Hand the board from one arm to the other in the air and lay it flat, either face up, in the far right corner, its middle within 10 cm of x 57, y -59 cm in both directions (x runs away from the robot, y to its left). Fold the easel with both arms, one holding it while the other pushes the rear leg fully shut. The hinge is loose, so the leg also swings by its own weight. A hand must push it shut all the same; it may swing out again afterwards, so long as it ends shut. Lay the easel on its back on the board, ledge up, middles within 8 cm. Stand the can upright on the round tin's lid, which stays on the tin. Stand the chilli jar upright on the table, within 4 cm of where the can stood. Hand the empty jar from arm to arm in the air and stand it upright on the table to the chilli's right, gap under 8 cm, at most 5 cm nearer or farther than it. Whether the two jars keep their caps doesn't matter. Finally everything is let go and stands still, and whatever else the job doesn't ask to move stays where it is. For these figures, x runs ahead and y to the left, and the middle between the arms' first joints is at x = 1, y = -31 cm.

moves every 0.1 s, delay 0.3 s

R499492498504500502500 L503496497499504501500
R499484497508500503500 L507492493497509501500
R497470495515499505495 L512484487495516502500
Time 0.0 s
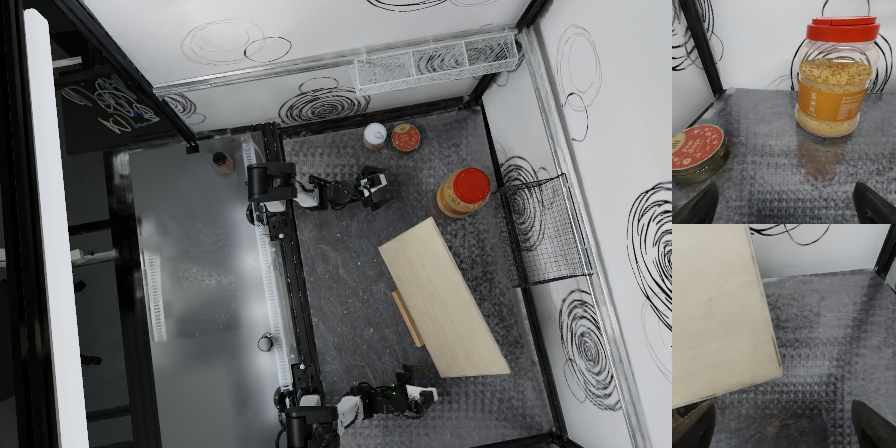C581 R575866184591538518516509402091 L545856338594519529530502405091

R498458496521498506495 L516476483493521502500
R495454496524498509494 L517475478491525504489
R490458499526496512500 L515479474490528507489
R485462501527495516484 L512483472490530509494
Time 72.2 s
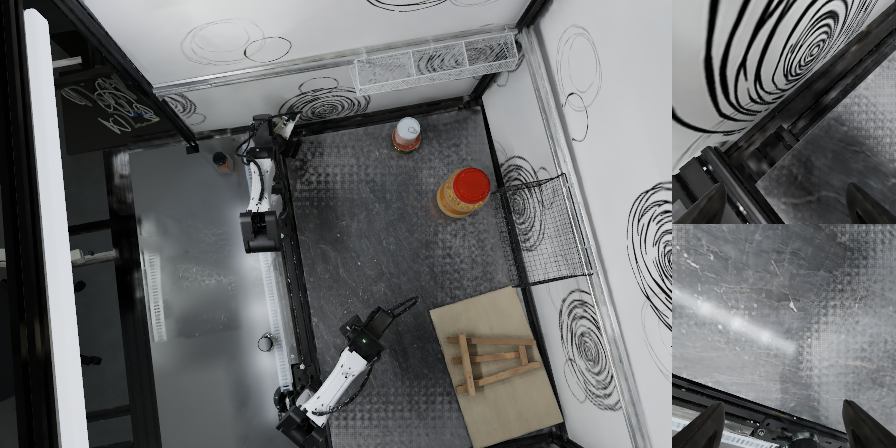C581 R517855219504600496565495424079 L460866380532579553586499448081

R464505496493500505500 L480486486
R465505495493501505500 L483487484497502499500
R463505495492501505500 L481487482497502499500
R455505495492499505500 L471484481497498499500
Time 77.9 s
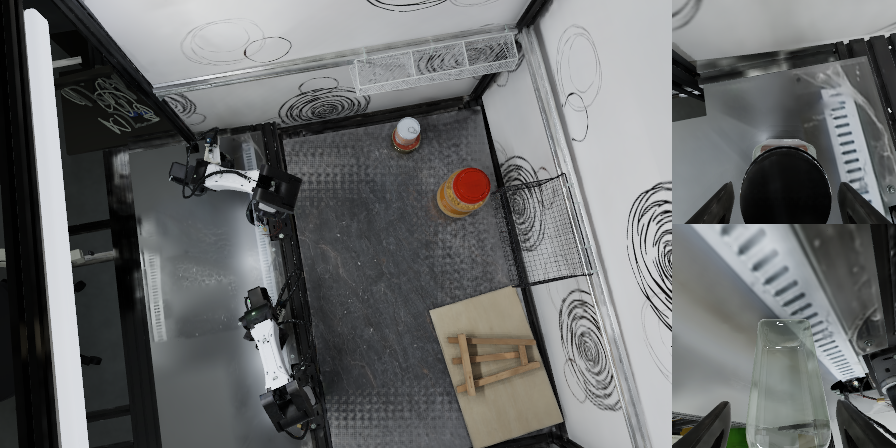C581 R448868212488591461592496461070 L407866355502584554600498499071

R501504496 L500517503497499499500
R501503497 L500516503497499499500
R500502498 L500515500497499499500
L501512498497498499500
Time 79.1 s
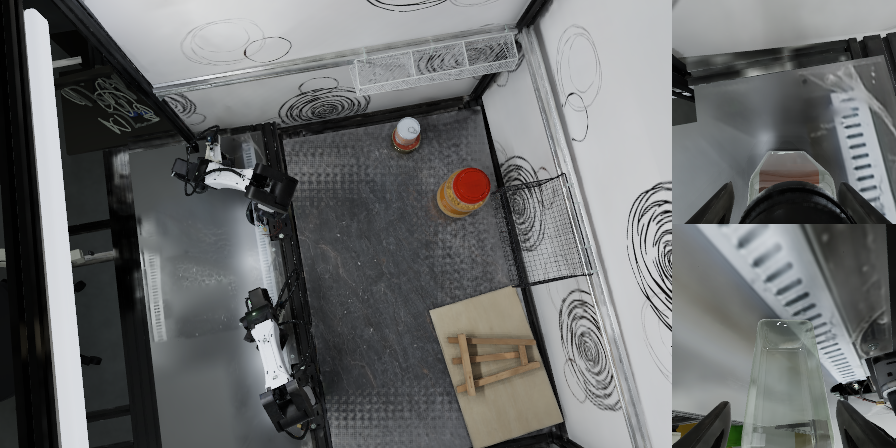C581 R448869211487591460593497462070 L406871357502585552600497501071

hold
hold
hold
R500499500500501500460 L501500500501500500460
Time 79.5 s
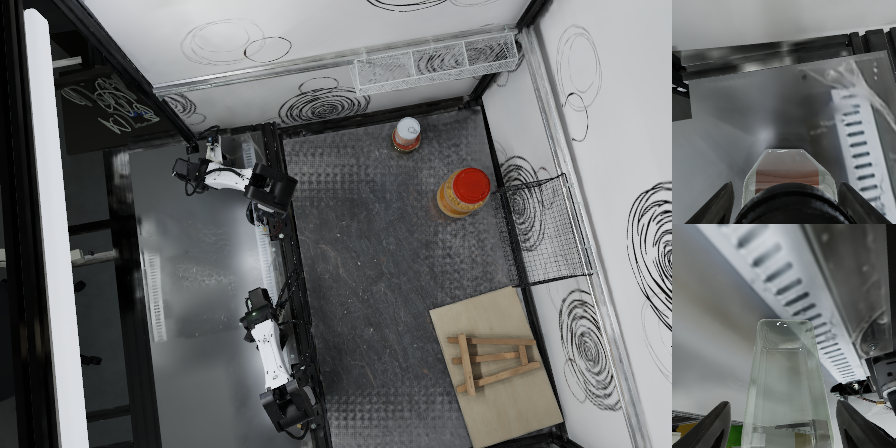C581 R448869211487591460593497462070 L406872357502586552600497501071

R500499500500501500460 L500500500501500500460
R500499500500500500460 L500500500501500500460
R500499500500500500460 L500499500501500500460
R500499500500500500460 L500499500501500500460
R500499500500500500460 L500499500500500500460
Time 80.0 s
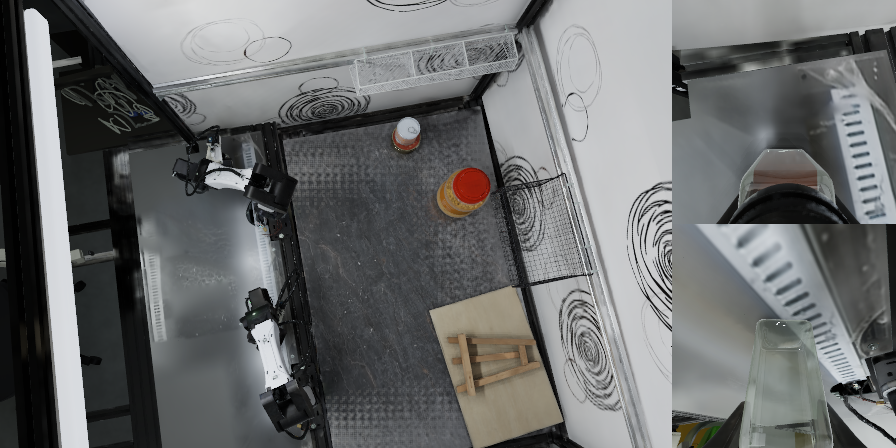C581 R448869211487591460593497462044 L407872357502586552600497501044

R500486500 L500486501
R500473500 L500473501
R502469504500506500490 L511468506501502501490
R505471506501511500490 L522466512501503503490
R507478504500514500490 L530473514501504501490
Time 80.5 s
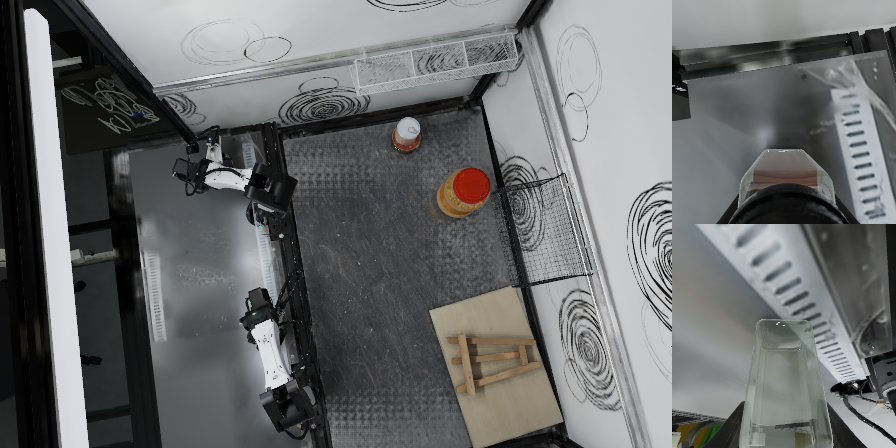C581 R448867211487591460593497462044 L407871357503586551600495501044

R508486504499515500490 L536483513500503499490
R506491507500516500490 L538493512499502497490
R506494509501517501490 L541498513498502498490
R504495507501513501490 L528499508
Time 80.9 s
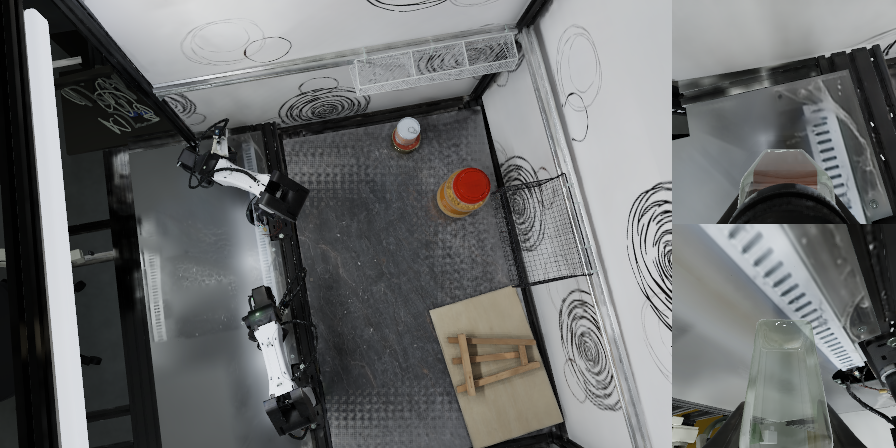C581 R450861214483591463588497453044 L415862361504585552600499494044

R505496509501513501490 L526499507499500499490
R507498509501515501490 L527499508499500500490
R509498511501517501490 L536499512500503501490
R507498509501513501490 L524496510
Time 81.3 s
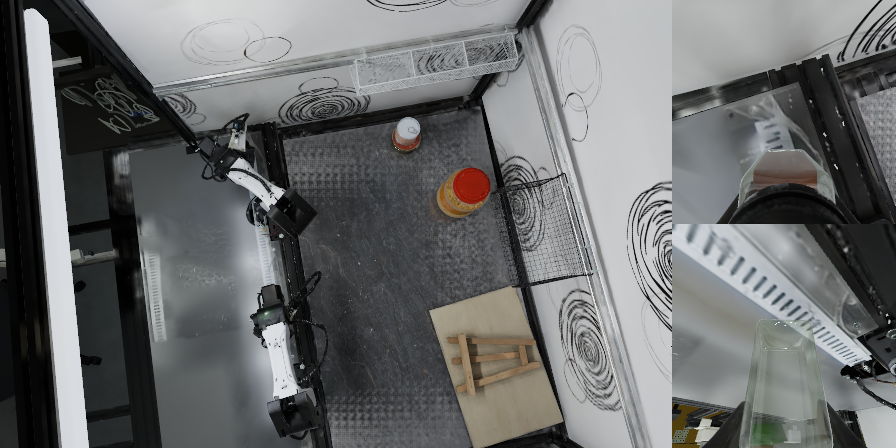C581 R452860216478591466580497440044 L428863365509586550599496488044

R507497510501513501490 L521495511501499501490
R509496511501514501490 L522495512502499502490
R512496512501516501490 L532495515502503502490
R510496510501513501490 L521495512503500502490
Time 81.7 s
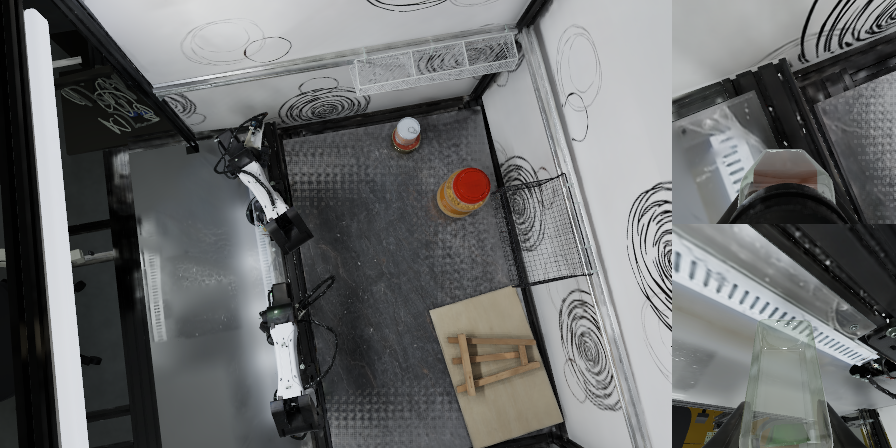C581 R456860219473591470571497429044 L440864367514587548598495480044

R510495510501513501490 L519492514504498502490
R511494512501514501490 L522492515505498502490
R514493514501516501490 L533491517505501501490
R511493512502512501490 L522491516505498501490
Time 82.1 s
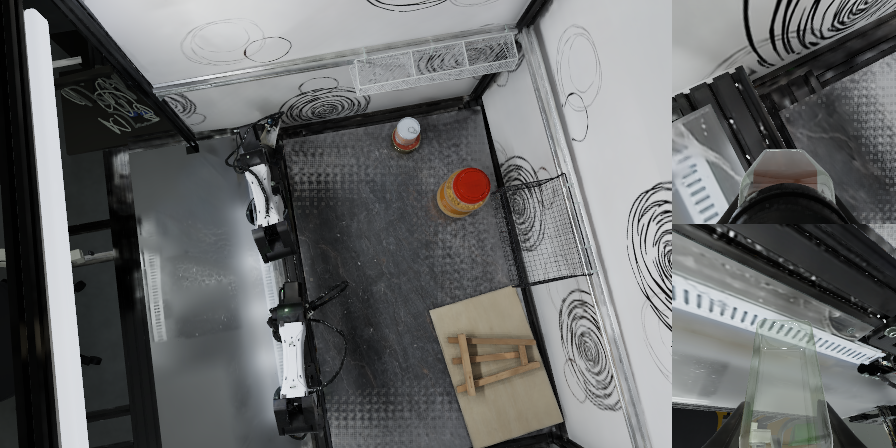C581 R460860221469591473560496420044 L451865368518588544596494472044

R511492513502512501490 L521490517506496501490
R513491515502514501490 L525488518507496501490
R517490518502516501490 L536487519508500500490
R513491515502513500490 L525486519508497500490
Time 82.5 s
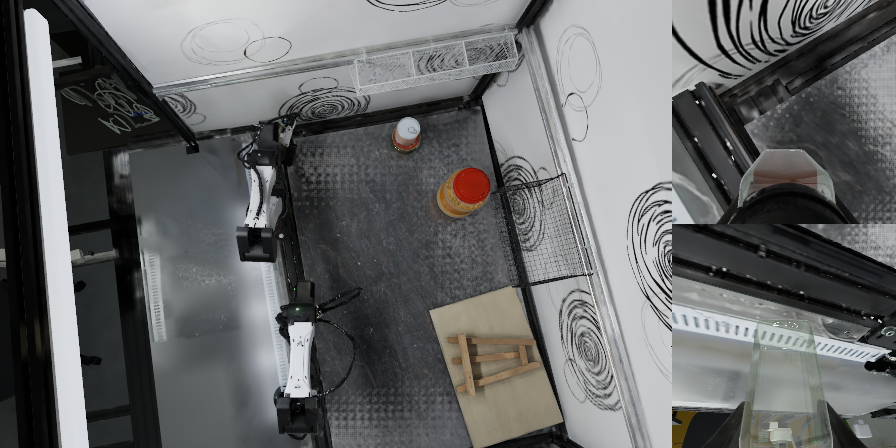C581 R465860223466591476548495412044 L462865369521588542594494465044

R513492514501512500490 L525483522509496499490
R515493513500513501490 L530481523510496499490
R519492515500516501490 L541479524511499498490
R516494512500513501490 L532477524512497497490
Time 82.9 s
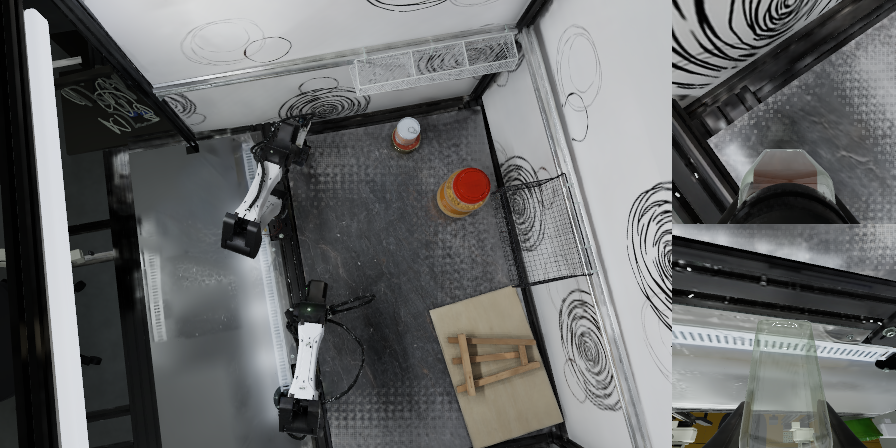C581 R470858227463591483535496406044 L472867368522590537591494460044

R515495511499513501490 L532477525512496496490
R516495512499514501490 L536477524512496496490
R520494515499516501490 L546478522512499497490
R516495513499512501490 L537478522511497496490
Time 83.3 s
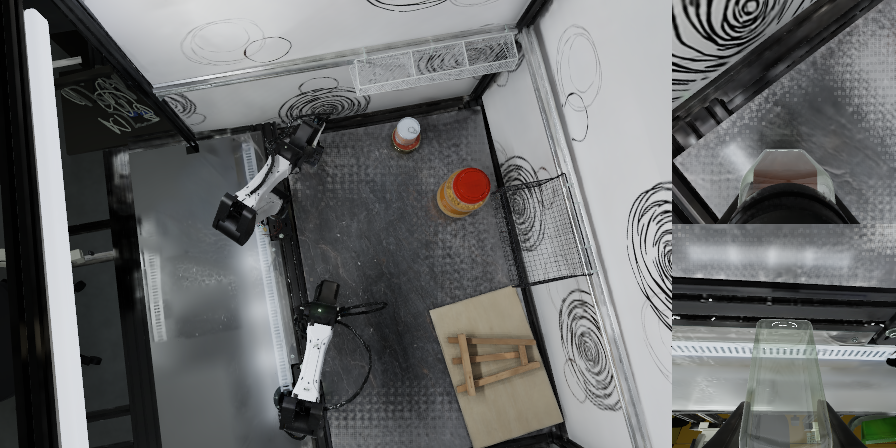C581 R476857230461591489521497402044 L483868369522591536589496455044

R516495512499512501490 L537478523511496495490
R518496512499514501490 L540479523511497495490
R522495514499516501490 L548480522511499496490
R517496512499513501490 L539480520511498495490
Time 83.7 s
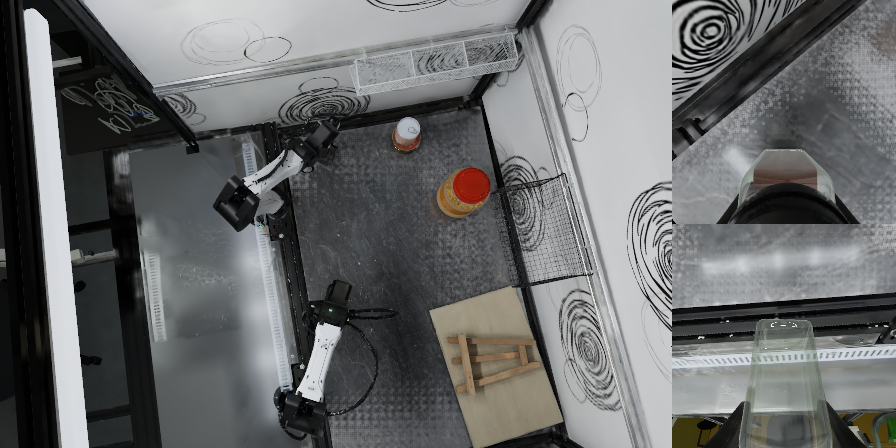C581 R482856233460591494507497400044 L494868370523590536588497452044

R517496513500513501490 L539480523511497495490
R519496513500514501490 L542481524510498495490
R524496516501516501490 L551482525509499495490
R520497515501513501490 L541482523509499494490
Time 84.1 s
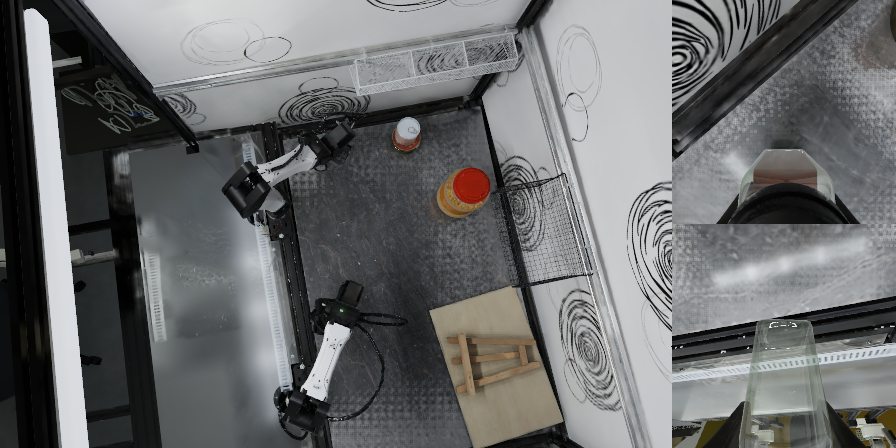C581 R488856235459591499493496400044 L504868371523590537586499449044

R520497515501513500490 L540481526509499494490
R521497517501514500490 L541482529509499494490
R526497519502517500490 L549483532508501495490
R521498516502513500490 L539483527508500495490
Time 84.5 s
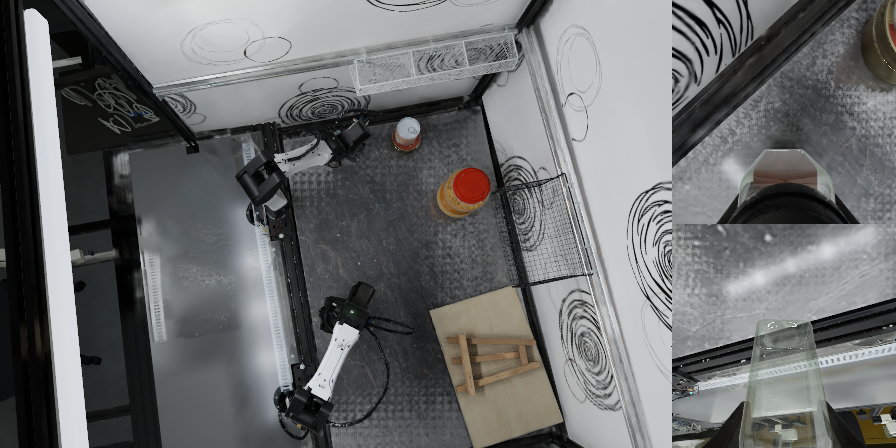C581 R494855237459591504479495402044 L516868374524590536585499447044

R527498518502516500490 L534491526508500495490
R533498521502520500490 L532499525507501495490
R541498525502524500490 L527508522506501495490
R546498526502527499490 L521510518507501495490
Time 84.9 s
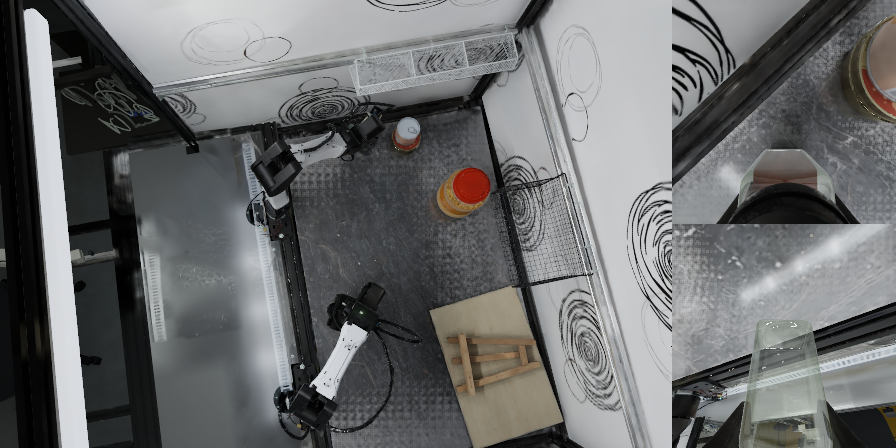C581 R501855239460591510465495406044 L526869379525590537584499445044

R546498526502527499490 L515501514507500495490
R543497525503526499490 L509501510505500497490
R532498521502520500490 L504501508504500499490
R528498518502517500490 L502501506503500500490
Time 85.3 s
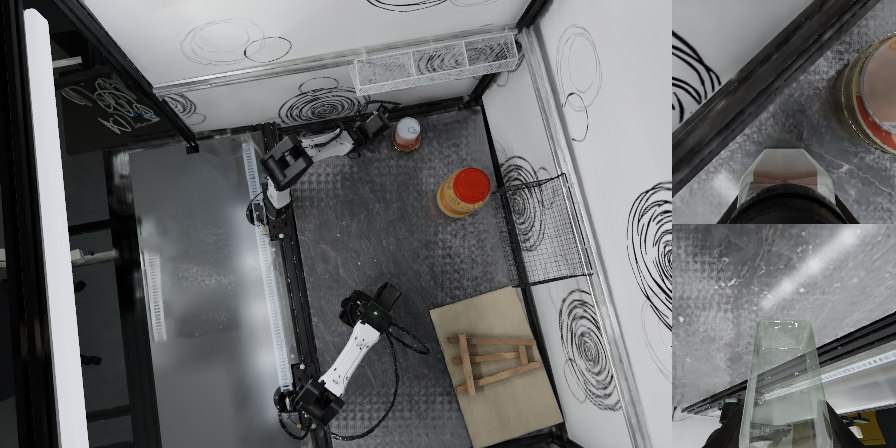C581 R513854245464591519443495418044 L531873383529588538583497445044

R525498517502515500490 L502501505503500500490
R525497516502514500490 L501501505
R524497515502513499490 L501501505
R520498514502510499490 L499500504
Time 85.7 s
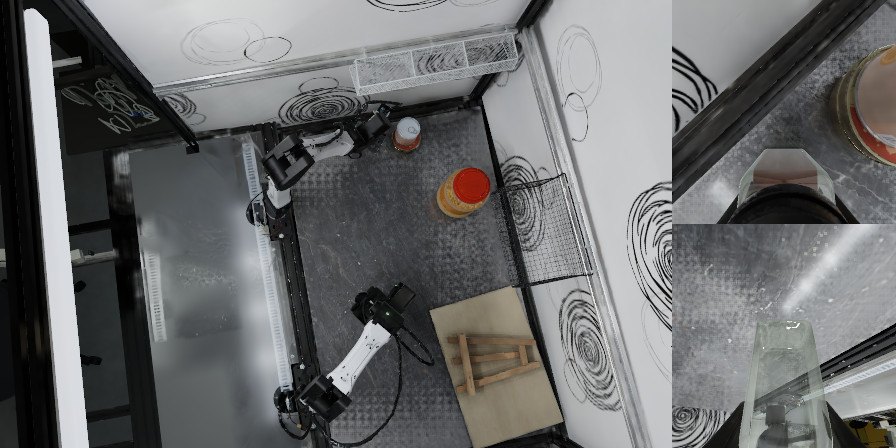C581 R522854248469592525429495430044 L532873383530587539583496444044

R517498512502508499490 L499500502
R516499511502507499490 L498500501
R517499511502507499490
R517498511502507498490 L498500501
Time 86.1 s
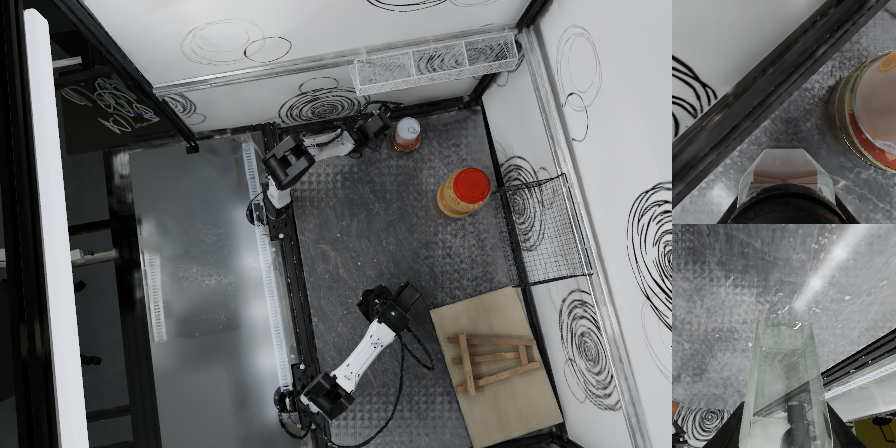C581 R526854250471591528422495437044 L533874384531586540583497444044

R517498512502507498490
R515498511502506498490
R513499509502505498490
R511500508502503498490
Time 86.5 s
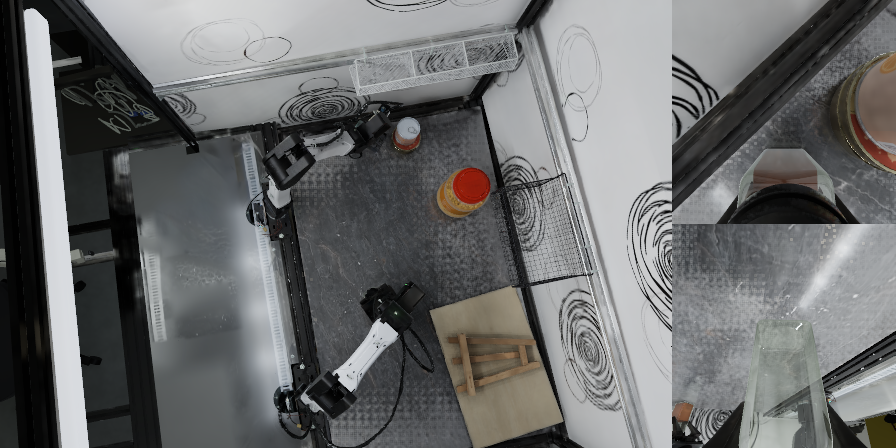C581 R529854251472591530419494442044 L533874384530586541583498444044

R510500507502502498490
R509500507
R509500507
R508499507
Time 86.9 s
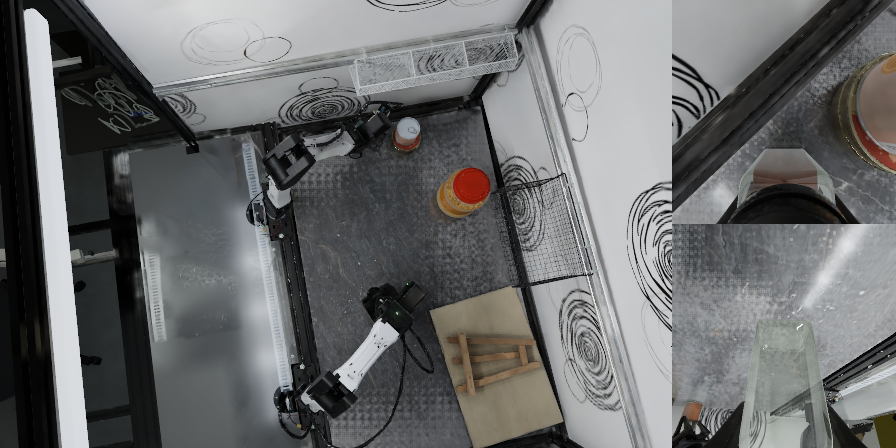C581 R530854251473591531417495444044 L533874385530586541583498444044

R505499505
R503499502
hold
hold
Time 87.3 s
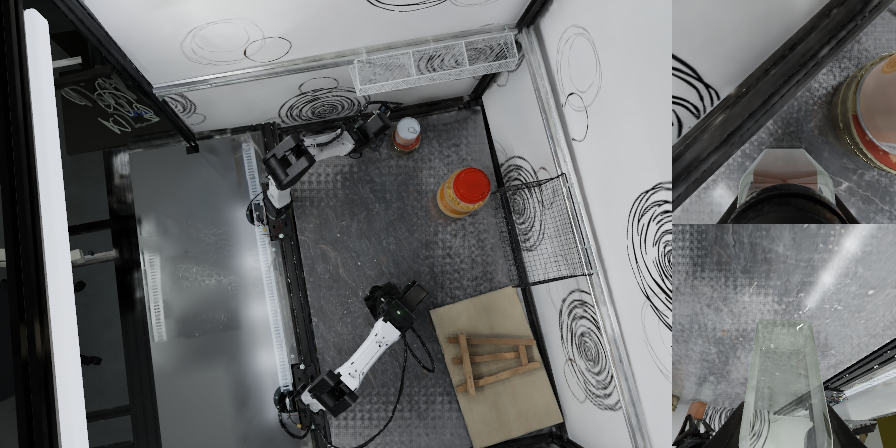C581 R532854253475591532416496445044 L533874385530586541583498444044

hold
L500500499500500500528
L500500499500500500528
L500500500500500500524
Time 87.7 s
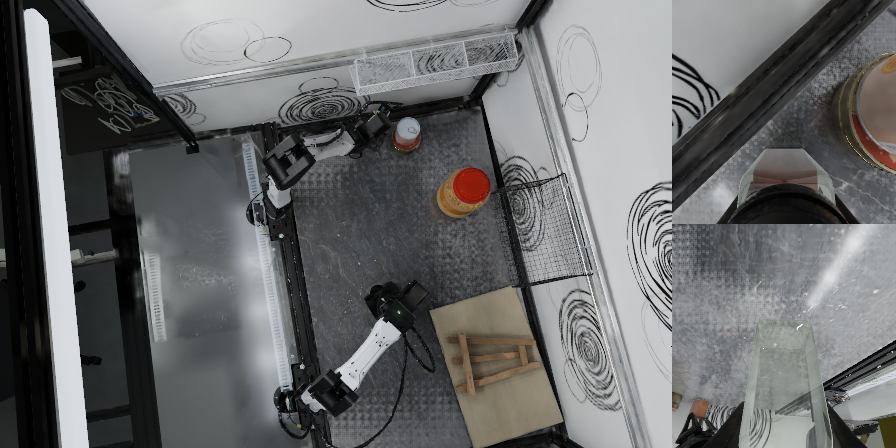C581 R532854253475591533416497445044 L533874385530586541583498444044

hold
L501499501
L502499501
L498487495
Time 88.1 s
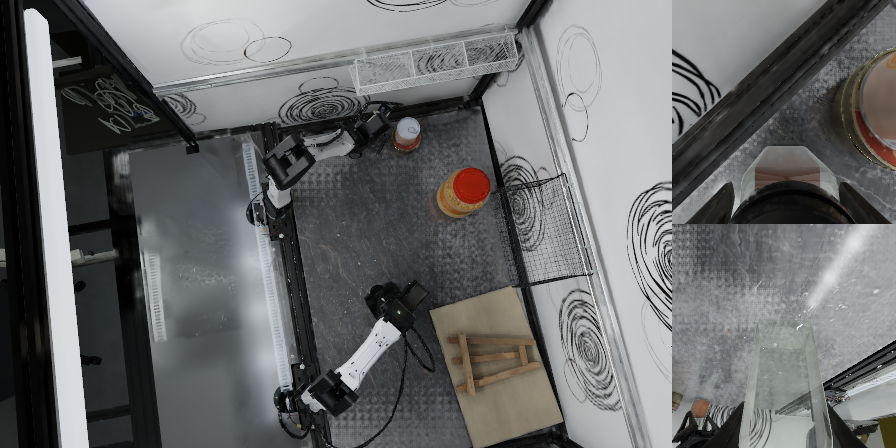C581 R532854253475591533416497445044 L532874384529587541583498444070

L494475489
L487456480
L483440472
L487450463500505496500
L492465459499510495500
L496483466498510496500
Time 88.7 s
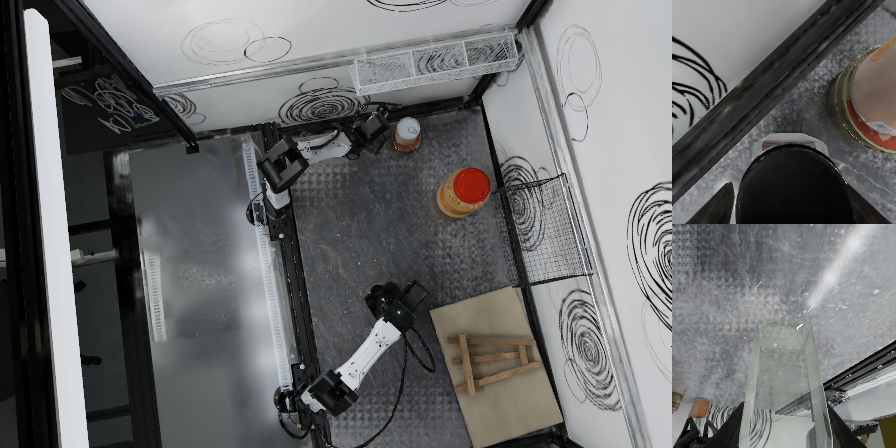C581 R532854253475591533416497445044 L529865380530586541582498443070

L500498461497514495500
L505502458498519493500
L508499465499517492500
L514492465500519489500
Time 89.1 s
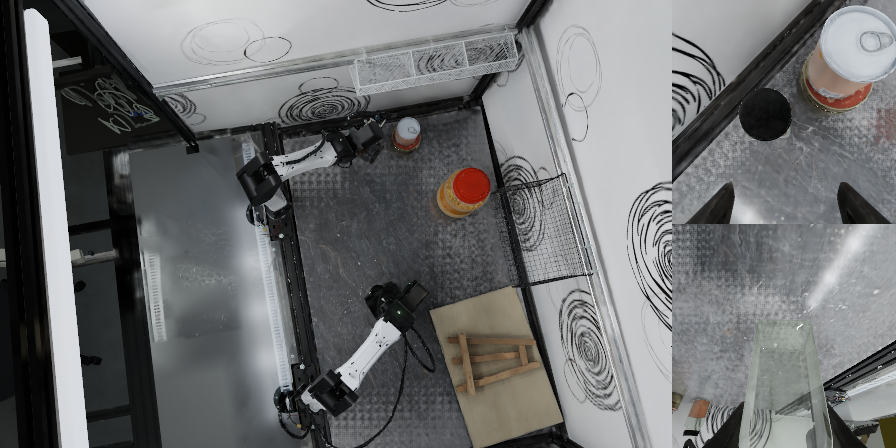C581 R532854253475591533416497445044 L527856369537584539577495437070

L518490464501520486500
L515492469501517488500
L515491466500519487500
L517490463500520485500
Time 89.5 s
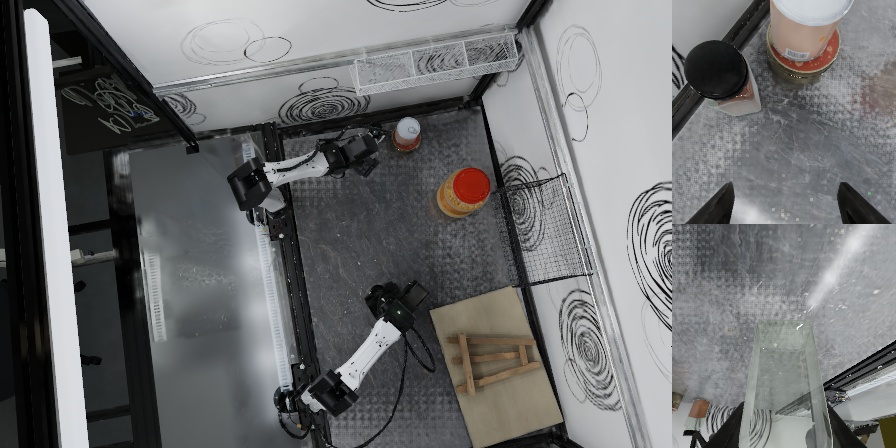C581 R532854253475591533416497445044 L527859358547583530565491425070

L515490468500518487500
L515490464500519486505
L516489462501521485505
L514490467500518487500
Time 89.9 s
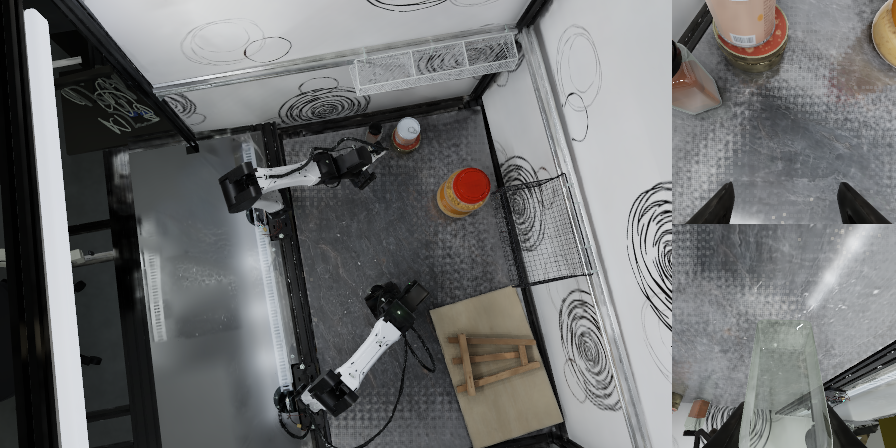C581 R532854253475591533416497445044 L528861347557580520550486415070

L514488464500519486500
L516487461500521484500
L513488466500518486500
L512487463500520485500
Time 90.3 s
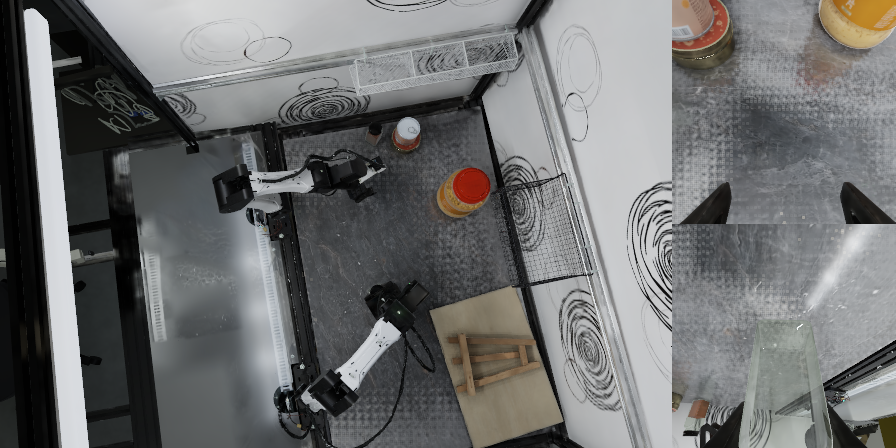C581 R532854253475591533416497445044 L529862338565575511535482408075

L513486460500521484500
L512486466500518486500
L511485463499520485500
L511484459499521483500
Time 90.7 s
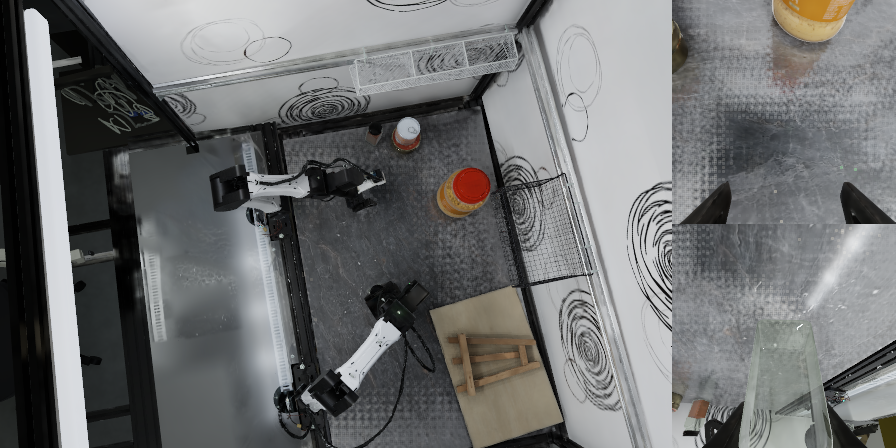C581 R532854253475591533416497445044 L531863328572569498517480403075

L509485465499518485500
L508484461499520485500
L509481458499522483500
L508483464499519485500
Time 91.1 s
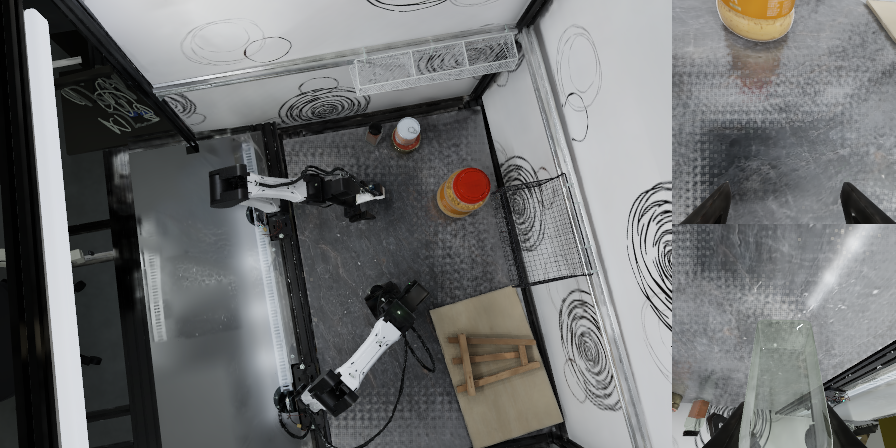C581 R532854253475591533416497445044 L531865317575564484498479402075

L505485461499520485500
L504484458498522484500
L504485463498519486500
L502484461498520485500
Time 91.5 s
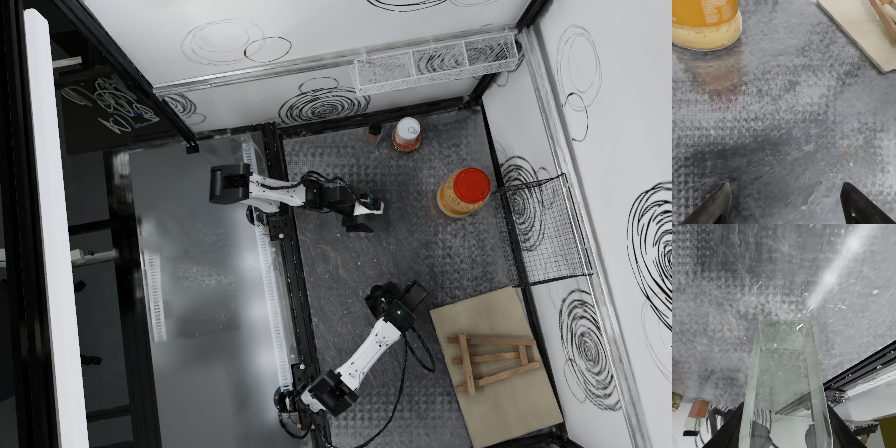C581 R532854253475591533416497445044 L532864308577557472481479404075

L502482457498522483500
L501483463498519485500
L499483460498520485500
L498480457498522483500
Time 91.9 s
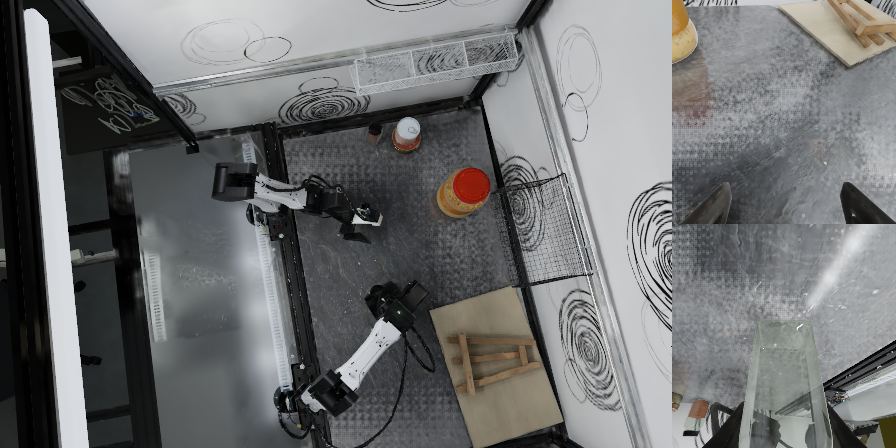C581 R532854253475591533416497445044 L532864297575551458462481410075

L498482463498519485500
L496482462498520485500
L496481461497520484500
L495482464497519485500
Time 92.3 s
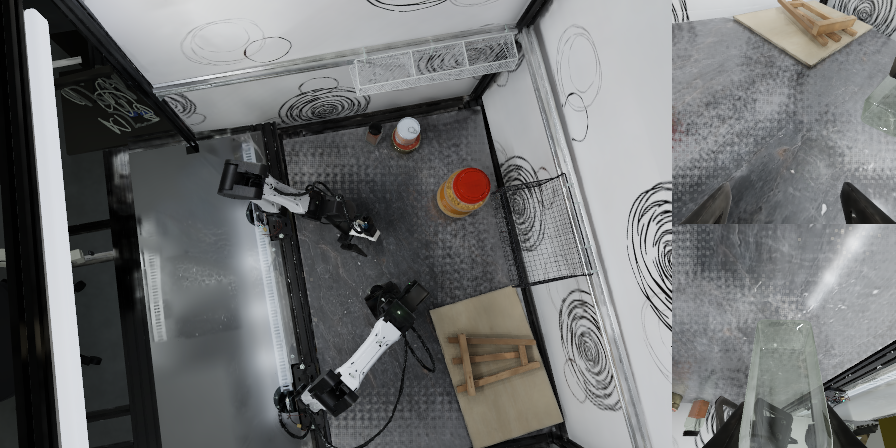C581 R532854253475591533416497445044 L530864286569546444445484418075

L495483466497518486500
L495481469497516486500
L495482470497516486500
L496482473496514487500
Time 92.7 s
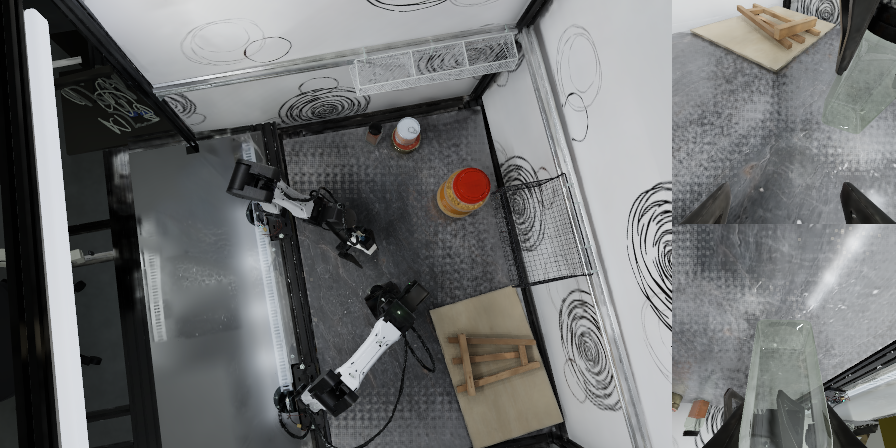C581 R532854253475591533416497445044 L529864277564540434432488427075

L498482479496511488500
L498481481496510489500
L498482482497510490500
L498483483497510491500
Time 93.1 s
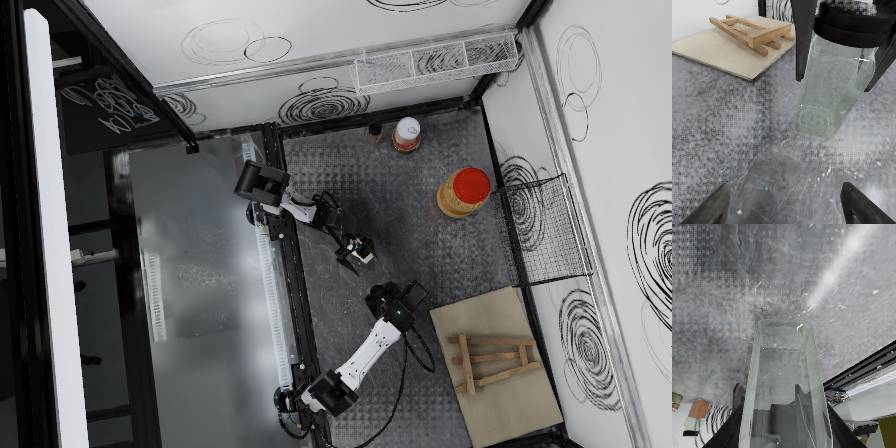C581 R532854253475591533416497445044 L528864271558537427424492435075

L498484482497510491500
L499483482497510491500
L500482482496509491500
L501481486496507491500
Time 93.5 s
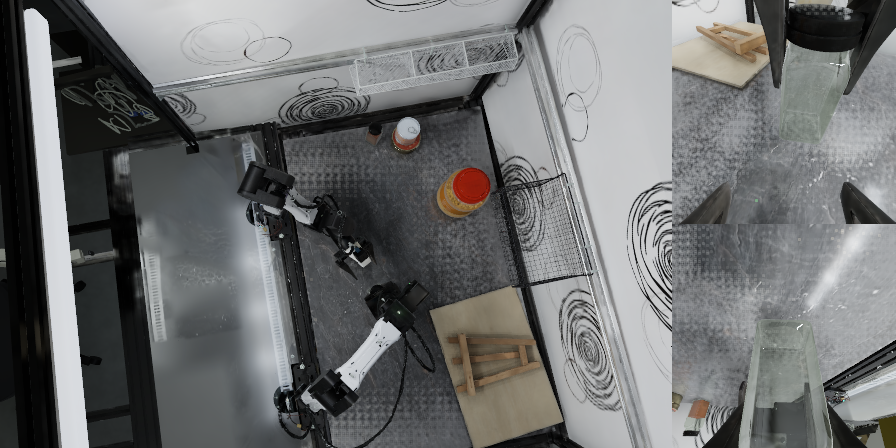C581 R532854253475591533416497445044 L527864268555535424421494439075

L501481489496506492500
L502482491497505492500
L501483491497505493500
L501483491497505493500
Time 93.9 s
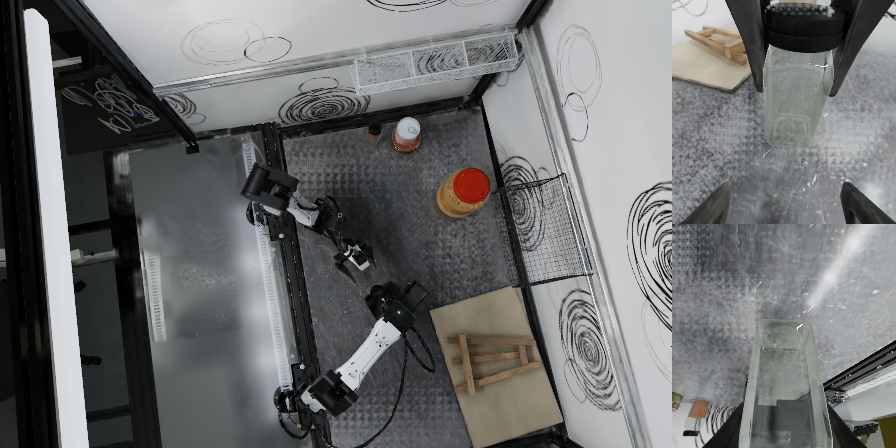C581 R532854253475591533416497445044 L526864266553534422419495442075

L501483491497505494500
L502485493497504494500
L501489495498503496500
L500495498
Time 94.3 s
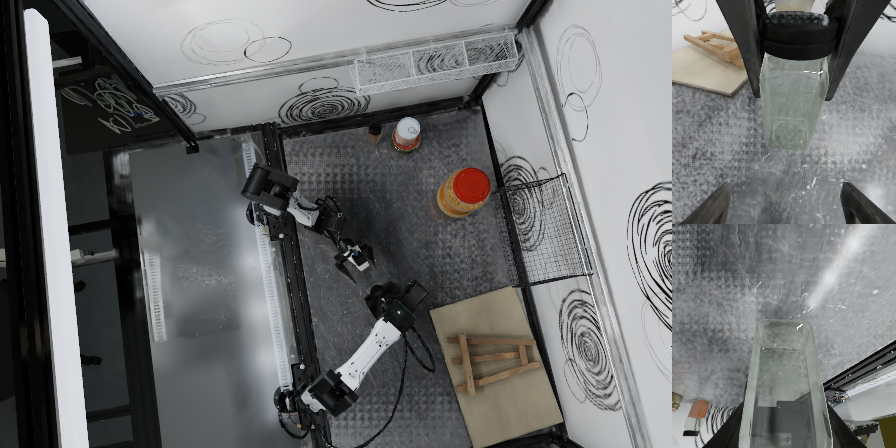C581 R532854253475591533416497445044 L526862265552531421417497444075

hold
hold
hold
hold
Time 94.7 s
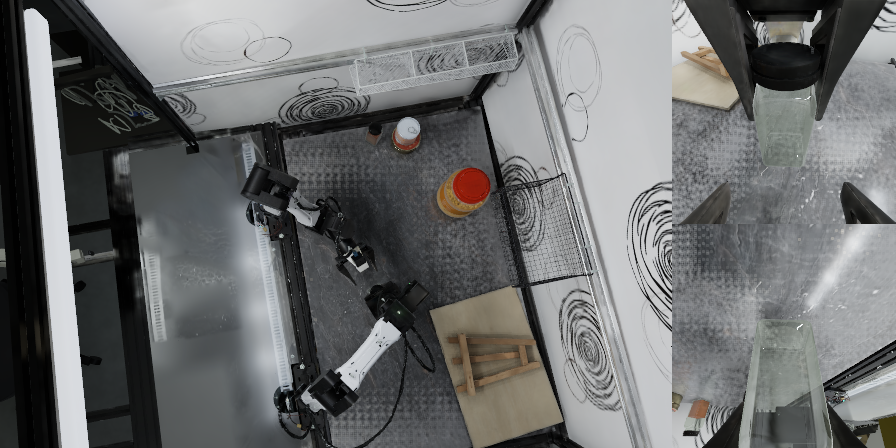C581 R532854253475591533416497445044 L527859264551528419416499446075

L505502494
L510503487499499500500
L514505481499499499491
L516506482499498500491
L516504486499497500495
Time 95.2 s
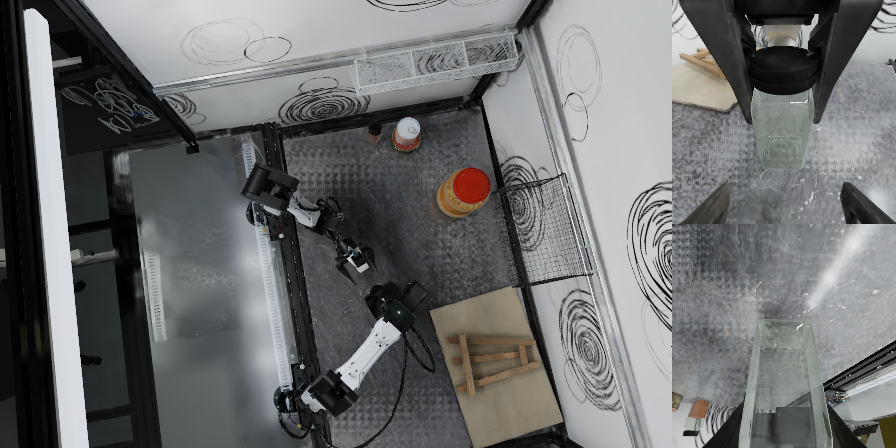C581 R532854253475591533416497445044 L527859261550527418415500448075

L514501490498497499500
L510502495499497500500
L508504496499497501500
L507504495499497501500
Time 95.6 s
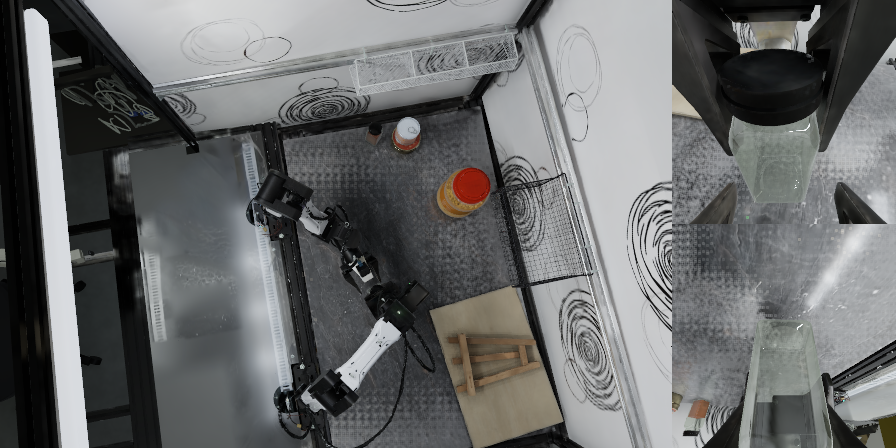C581 R532854253475591533416497445044 L531861255549526417414501449066

L508504494499497502500
L507505495499497502500
L508505495499497502500
L507505496500497502500
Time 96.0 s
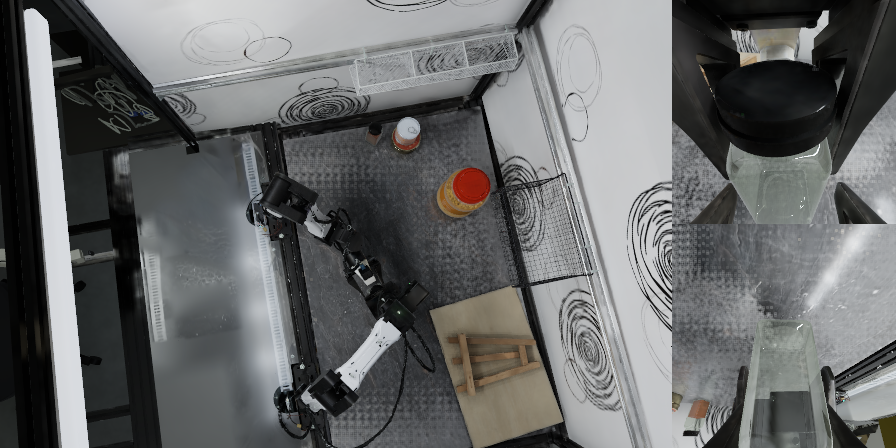C581 R532854253475591533416497445044 L533861253549525417414502449066

L505505498500497502500
L504504500500497502500
L503506502500497503500
L502506502500497503500
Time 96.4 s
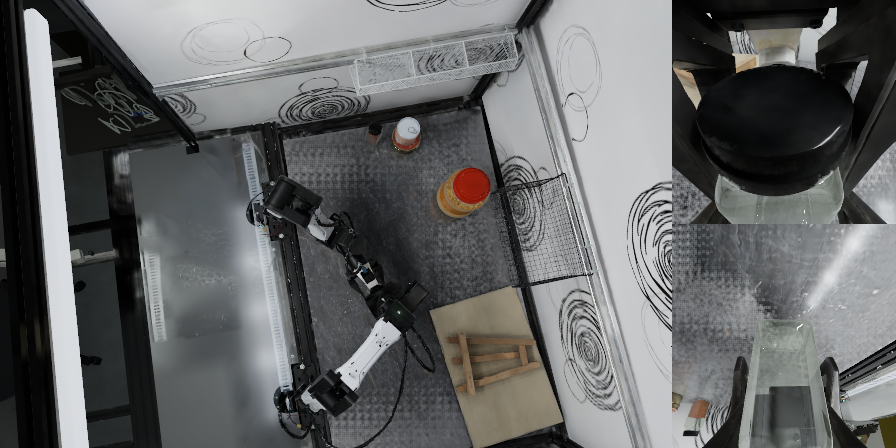C581 R532854253475591533416497445044 L535861251550524417414502449066

L502506502500497503500
L502506502500497503500
L501505502500498503500
L501504501
L500502501
